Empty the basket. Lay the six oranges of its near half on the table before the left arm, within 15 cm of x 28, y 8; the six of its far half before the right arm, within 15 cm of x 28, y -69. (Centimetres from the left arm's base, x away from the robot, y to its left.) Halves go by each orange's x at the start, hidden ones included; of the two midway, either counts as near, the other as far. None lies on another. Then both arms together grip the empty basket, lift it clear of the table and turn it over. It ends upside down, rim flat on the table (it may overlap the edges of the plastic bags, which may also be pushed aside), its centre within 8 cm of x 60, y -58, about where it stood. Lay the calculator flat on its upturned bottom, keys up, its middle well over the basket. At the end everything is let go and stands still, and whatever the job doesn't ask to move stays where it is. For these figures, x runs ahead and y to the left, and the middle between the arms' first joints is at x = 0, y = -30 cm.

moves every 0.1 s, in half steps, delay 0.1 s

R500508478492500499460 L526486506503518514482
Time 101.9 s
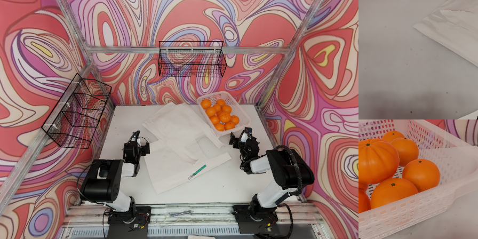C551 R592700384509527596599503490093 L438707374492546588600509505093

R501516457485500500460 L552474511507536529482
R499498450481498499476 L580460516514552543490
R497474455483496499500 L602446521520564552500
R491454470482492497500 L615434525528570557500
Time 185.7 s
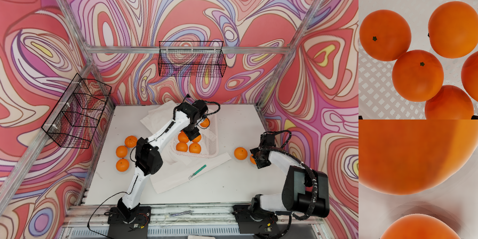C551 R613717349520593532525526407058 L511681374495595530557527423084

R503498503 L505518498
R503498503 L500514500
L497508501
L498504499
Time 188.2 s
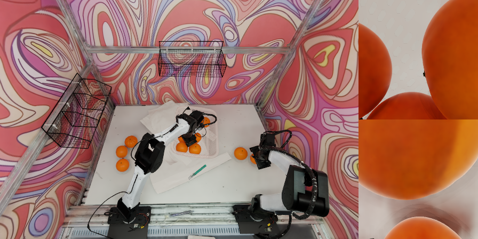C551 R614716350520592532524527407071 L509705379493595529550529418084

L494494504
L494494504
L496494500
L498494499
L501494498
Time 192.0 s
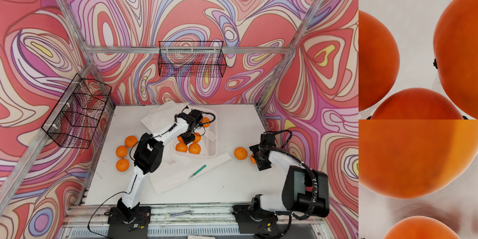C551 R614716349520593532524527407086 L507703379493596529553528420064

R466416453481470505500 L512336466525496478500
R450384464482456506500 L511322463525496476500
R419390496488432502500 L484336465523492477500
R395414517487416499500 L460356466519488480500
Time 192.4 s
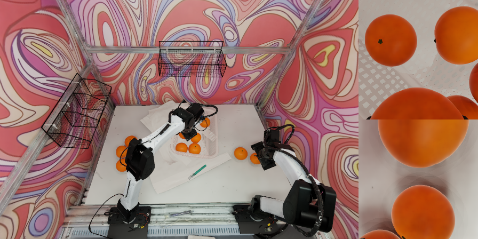C551 R610701347518593532536524410086 L509680374503592540557531424064

R373452529486406498500 L414416468512480488500
R370470536486404496500 L383466474507474494500
R364480540487404495500 L347526477494466504500
R361480541487404495500 L338554482488462508500
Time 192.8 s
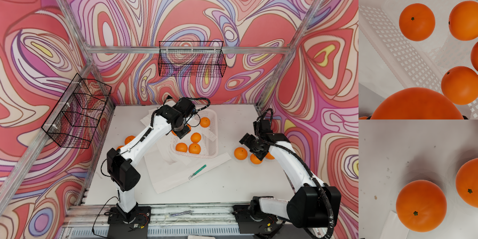C551 R591690353505593536574521436086 L496665368504589545566532431064

R356476543490402494500 L343564482486460507500
R354476543490402494500 L345564481486458507500
R350476543490402492500 L351562489491456505500
R345476543490404492500 L354564497494456504500
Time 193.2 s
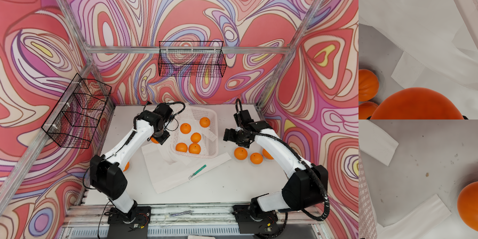C551 R569686362493594533596515479086 L468676363489593534578530445064

R344480545490410492500 L365584511497462501500
R346484546492416492500 L379604520500468500500
R359496551498434495500 L409618525504480500500
R371508554503450499500 L438620528507492499500
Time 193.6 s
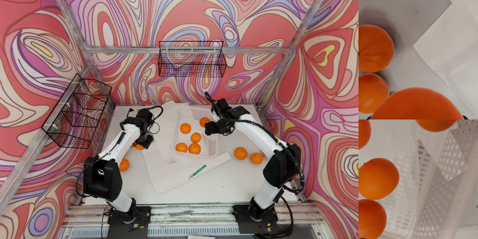C551 R543680374484594530597510522086 L444690361479595523588529463064

R404528542502472501500 L467612527507500499500
R429542531498488504500 L479604524504502500500
R461538510495494502500 L487580510501500498500
R480526500492498503500 L491562496496500498500
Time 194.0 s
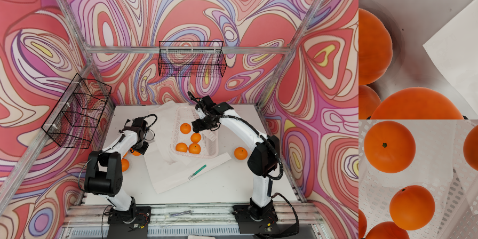C551 R529684380481594529593508537086 L437707361477595521589529466064

R487512499494498504500 L493538495
R487510499494498504500 L497526497
R489510500494498504500 L498520499
R489510500494498504500 L498518499
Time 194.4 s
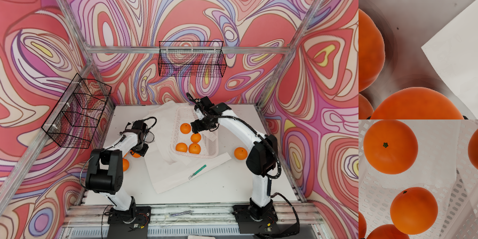C551 R528685380481594529592508537086 L437711361477595521590529467064

R489510500494498504500 L499520497
R489510500494498504500 L500520496
R490510498495500502500 L500518496
R494510498 L502510496
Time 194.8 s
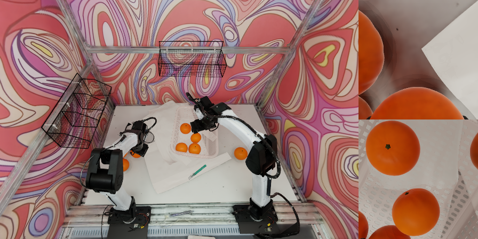C551 R528685381480594528592509538086 L436713361477595520590529466064

R497506497 L502504501
hold
hold
hold
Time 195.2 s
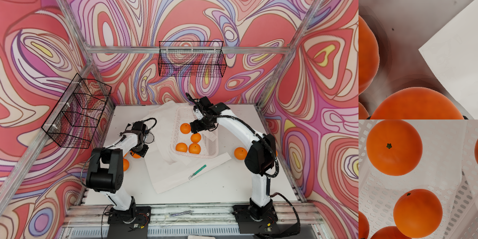C551 R527686381479594527592510538086 L436713361477595520590528466064

hold
hold
hold
R489524511503502503500 L501500498498498499515
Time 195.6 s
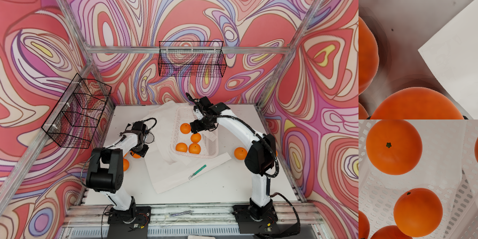C551 R527686380479594526592510537086 L436714361478595520590528466064

R477546523508506508500 L501500498498498499515
R474574521508508508500 L501500498498498499510
R476594516505506504500
R481592509504502502500
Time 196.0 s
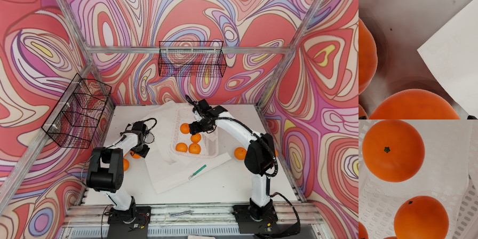C551 R525692381478594527593511535086 L436714361478595519590528466078

R485582509
R496562500500500500500
R503550493497498497500
R504532495 L499496502
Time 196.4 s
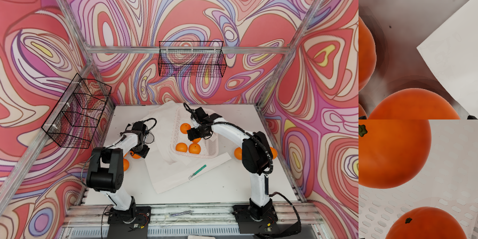C551 R524704380479594526593511535086 L436714360478596519590528466078

R504524495 L500496504
R503518497 L500496504
R503516499 L500496504
R503516497
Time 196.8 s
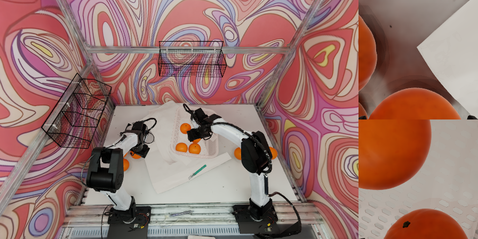C551 R524706380479595525593511535086 L436714360478596519590528466078

R503516497
R503514497
R503508499
hold
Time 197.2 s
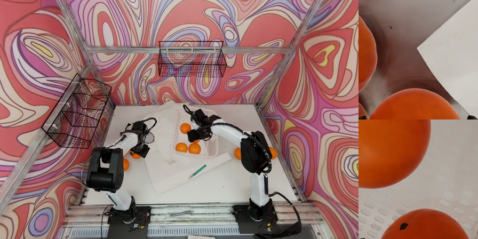C551 R524708379480595524593511535086 L436714360478596519590528466078

hold
hold
hold
hold
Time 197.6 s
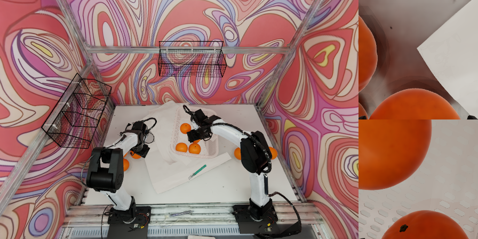C551 R524708379480595525593511536086 L436714360478596519590528466078

R502500501500500500494 L499500502502500501512
R502500501500502500494 L499500502502502501512
R502500501500502500489 L499500502502502501506
R502500501500502500489
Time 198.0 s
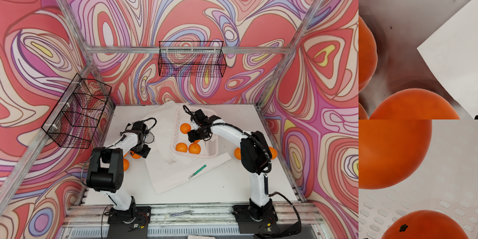C551 R524708379480595525593511536079 L436714360478596519590528466089

R500500500500502500489
R500500500500502500489
R502498501500502500489
R502498501500500500489
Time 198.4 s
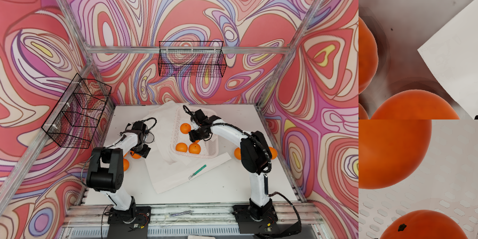C551 R524708379480595525593510536063 L437714361478596519590528466090

R500500500500500500489
R500500500500500500489 L500502496
R500498500500500500494 L500502496
R500498500500500500494 L500502496
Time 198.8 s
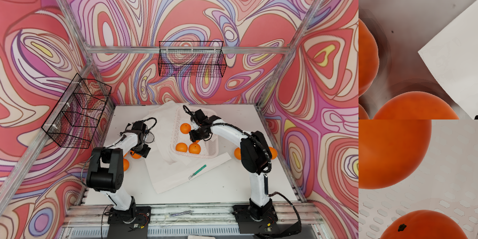C551 R524708379480595525593510536059 L437714361478595520590528466090

R510478491496500498494
R519458480492498494504
R531422474490498494500
R535388474490496494500
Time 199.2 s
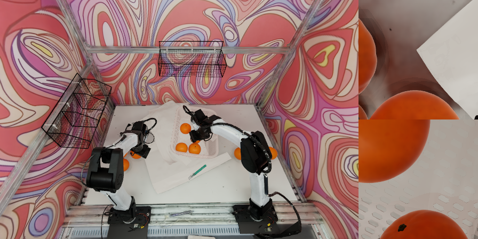C551 R525707378482596522593510536059 L436714361478596519590528466090

R538346481496496498500
R547316485501496503500
R574332484511500509500 L499494491497498501500
R599360477519502512500 L500488485494496500500
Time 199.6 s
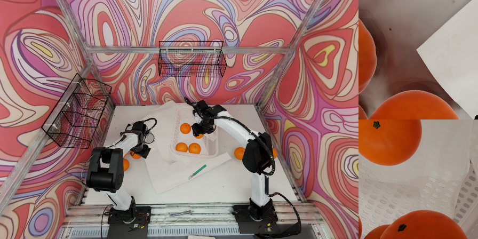C551 R528689378482596522593509536059 L436714361478596519590528466090

R629422450516506509500 L508466471489494500500
R641466442512510507500 L516444457483494499500
R647498434507514505500 L539400460485496494500
R645508435507516505500 L559370464488500488500
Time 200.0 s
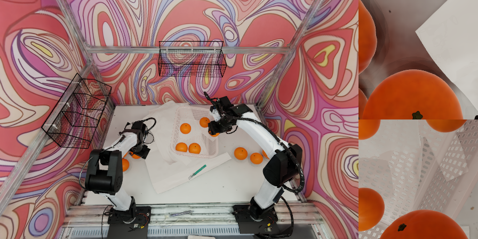C551 R550679370483595527595509529059 L437709357478596515590526466090

R643508434507522505500 L598366478492510477500
R642508432507524503500 L627380486494518467500
R642508432507530503500 L660410491494526458500
R642510432507536503500 L680428495492532451500
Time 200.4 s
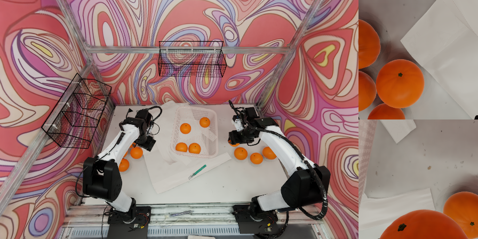C551 R577684357488595528599509512059 L451687359488597521590520460090

R643512434507542503500 L688446497489534448500
R643512439510546502500 L690456497485534448500
R648514443513550501500 L689462495480532450500
R650516448513554499500 L689460495477530451500
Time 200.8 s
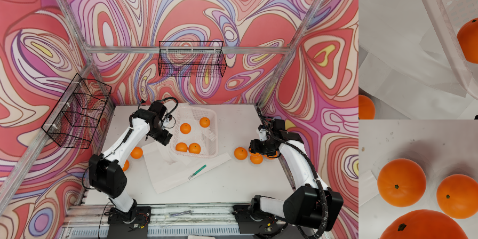C551 R603688345497595530598509482059 L479676361515596522582500443090

R649532456515554495500 L682474494475528457500
R647546464516552492500 L674492493470524463500
R611568477516540492500 L644530493467516480500
R580584495515530491500 L614560496466510494500
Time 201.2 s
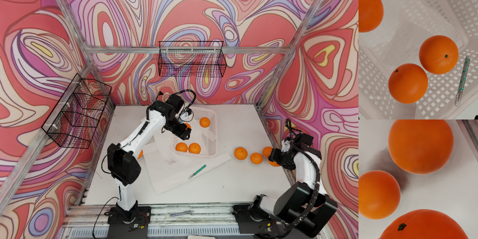C551 R627697334509595530585508449059 L506671363537592512571481432090

R537584509511514494500 L575574497470506505500
R515576517510504496500 L549574501476504510500
R502552512507500499500 L527550498485502505500
R492540503503500503500 L519526497493504501500
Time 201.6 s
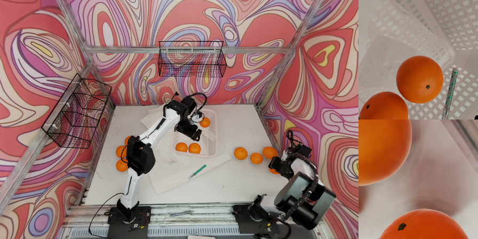C551 R631713331511595528581508442059 L518681365535594500569474432090

R497516503 L513512495
R498504506 L513510495
R498498506 L513510495
R498498506 L513510495
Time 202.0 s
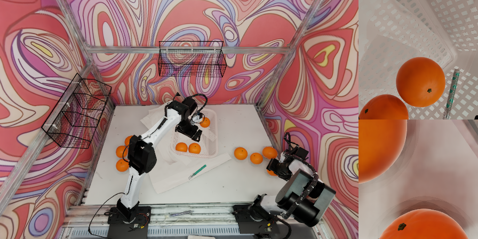C551 R631717331510595528581508442059 L518682366535594499569474432090

R498498506 L513510495
R498498506 L513510495
R498498506 L512510497
R497498503 L508506497
L503502497
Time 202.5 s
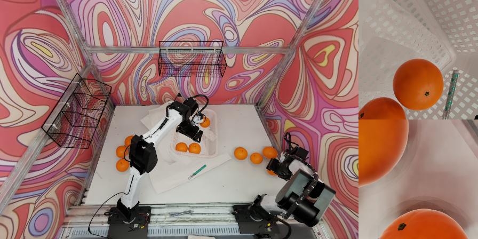C551 R631717331510595529581509442059 L519683365534594498568474432090

hold
hold
hold
hold
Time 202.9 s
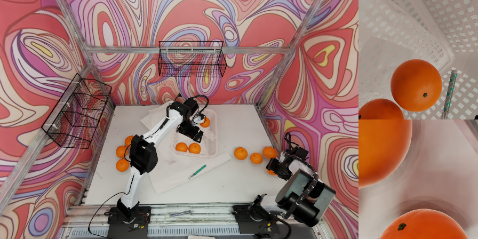C551 R631717332509595530581510442059 L520684365535594497568473432090

R501500498500500500515 L517516511507496494500
R500500500500500500515 L534534523512494488500
R500500500500498500510 L535558515511494489500
L532560507511496489500
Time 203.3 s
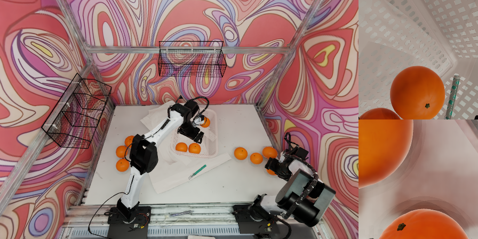C551 R630717332509595530581511442072 L521689365536593498568472432090

L525550502510496491500
L521536502510496491500
L516520503510496491500
L513516501508496492500
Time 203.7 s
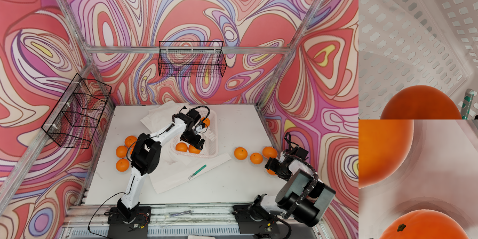C551 R630717332509595530581511442073 L524703363535593497568472432090

L507508494504498495500
L500502489503500499500
L499494491
L499490493
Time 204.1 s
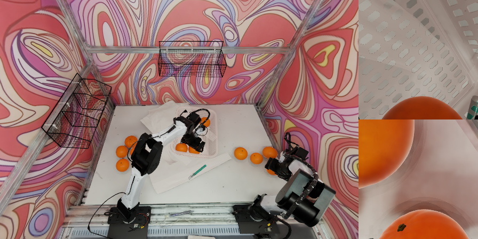C551 R630717332509595530581511442073 L525707362536593497568472432090

L498488495
L497488497
L497488497
L497488497
L497488497
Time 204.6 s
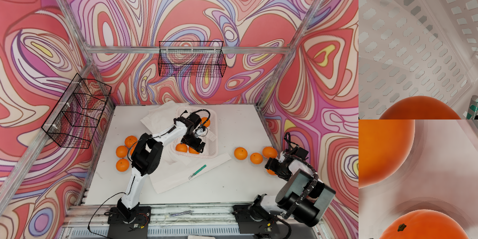C551 R630717332509595530581510443073 L525707362536593496568472432090

L498486499
L497490501
L497496501
hold
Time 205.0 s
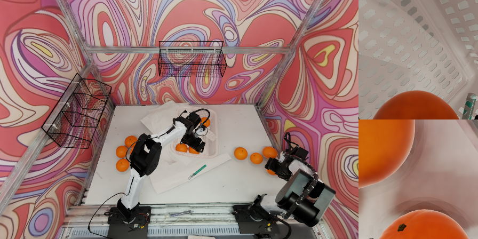C551 R630717332509595530581510443073 L525705362537593498568472432090

L497504501
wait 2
R500498500500502500517 L497502501500500500494
R500500500500502500517 L497502501500500500494
R500500500500500500510 L499502502500500500489
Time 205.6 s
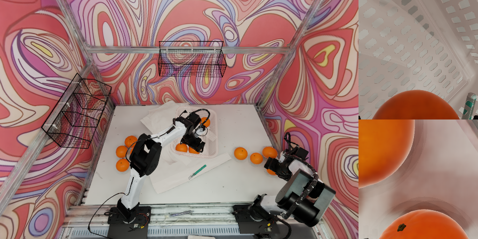C551 R630717332509595530581510443085 L525705361536593497568472432086

L499500502500500500489
L499500502500500500489
L499500502500500500489
L499500502500500500489
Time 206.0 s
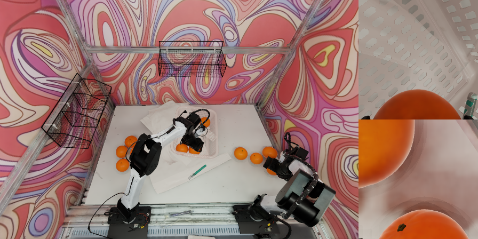C551 R630717332509595530581510443090 L525705361536593497568472432072

L499500502500500500489
L500500500500500500489
L502500501500500500489
L502500501500500500494
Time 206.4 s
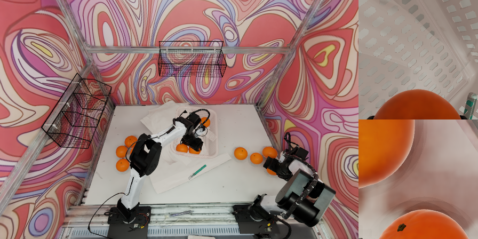C551 R630717332509595530581510443090 L525705361536593498568472432063

L499500502500500500494
R484474487493496506500 L491472501501502498494
R468448473488490512500 L483446499503504497504
R454404485492478510500 L474406500507506494500
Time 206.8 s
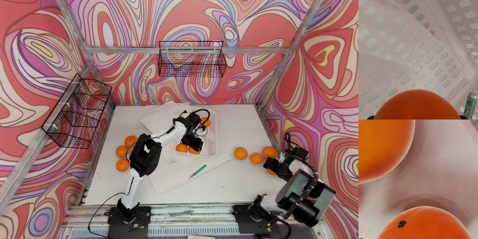C551 R629716331507596528581511443090 L524705361536593497568472432064

R445372501498468506500 L468372504512504492500
R416384534506446500500 L455340518517494490500
R387408563510428498500 L447328523518484493500
R359442582512414497500 L416350514517464501500
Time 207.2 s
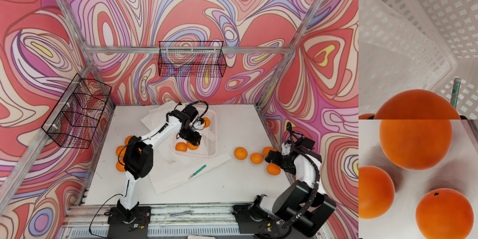C551 R623697335504595532590511458090 L520686363540591504567474430064

R356456595518412494500 L389378501514446508500
R350462598519414495500 L359438473507422514500
R348466599519416497500 L346480459505406515500
R343466599520420500500 L334528436498400521500
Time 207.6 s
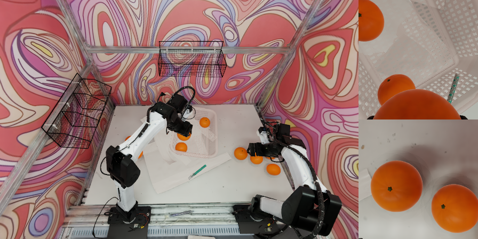C551 R599691349489593536599510505090 L504667362536591523583481447064

R342464596520424500500 L333542432499396523500
R340466591519430501500 L330548429501396524500
R338466586516432503500 L326550423503396525500
R341470578514438504500 L325546420509396525500
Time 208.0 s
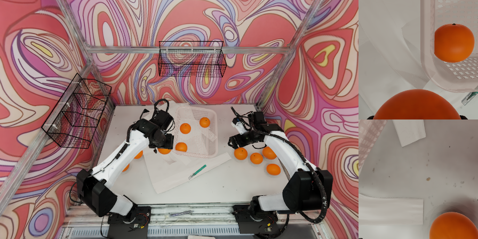C551 R573687362475591533589509544090 L479673347512594531599490491064

R342472572509442504500 L327546416513396527500
R343476569507446503500 L337542427521398522500
R344476567507448505500 L345538439529400519500
R348482566507454503500 L359552458534408517500
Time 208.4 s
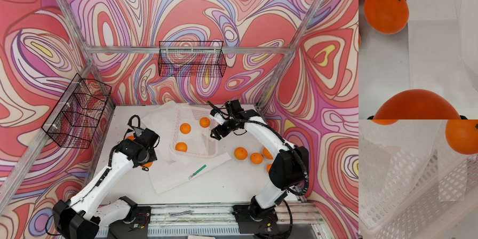C551 R548683376464589529572507569090 L454680333487592536592498539064

R353488566507460503500 L372568470538416514500
R367498568509472504500 L404596490528442512500
R377508570510480506500 L434610507520464509500
R408522553508488506500 L464606518510484506500
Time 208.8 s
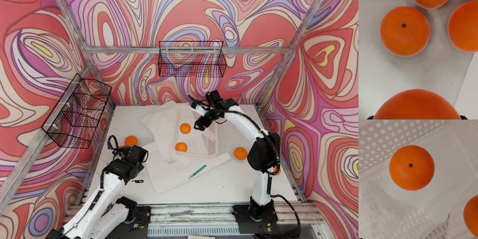C551 R525681390457586527558503582090 L436694325468586539572495570064

R431530540507494505500 L481600520505496504500
R460528513501496503500 L485572509500498504500
R476516505499496502500 L485556494495498507500
R484504502 L491530496496498505500
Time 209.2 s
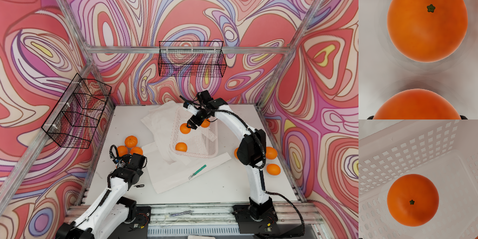C551 R517686395456586526555502584090 L432710324464586536568498573064

R484500502 L493518497
R484504502 L494508500
R485504500 L493508497
R485504500 L491508496
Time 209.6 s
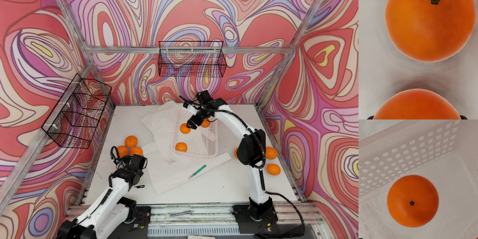C551 R517686395456586526555502584090 L432712324464586536568498573064

R485504500 L492508494
R485504500 L492506494
R487502501 L493506495
R491500501 L493504495
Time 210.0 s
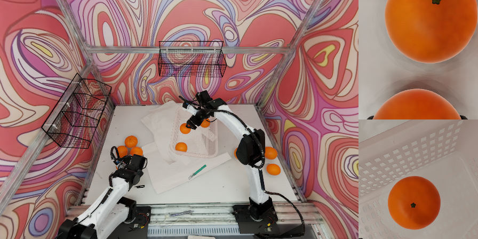C551 R516686395455586526554503584090 L432712324464586535568498574064

R495496502 L493502495
R498496504 L493502495
R500496504 L495502496
R501498503 L498502495
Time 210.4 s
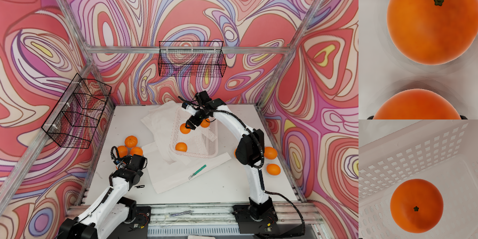C551 R515686395455585526553503585090 L431713324463586535567499574064

L500502496
L500502496
L500502496
R503504499
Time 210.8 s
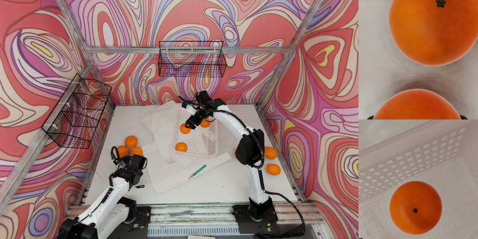C551 R515686395454585526553503585090 L431713324462586535567499574064

R503504499
hold
hold
R503504499
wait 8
R482522512504502502500 L502500501500500500515
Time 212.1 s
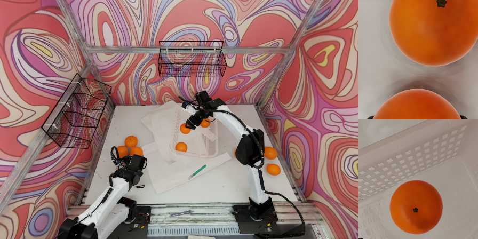C551 R515686395454585526553503585090 L431713324462586535567499574064

R461542525507502505500 L502500501500500500515
R453566530507502505500 L502500501500500500510
R447580528507498505500 L502496505
R460578518506498502500 L502494510
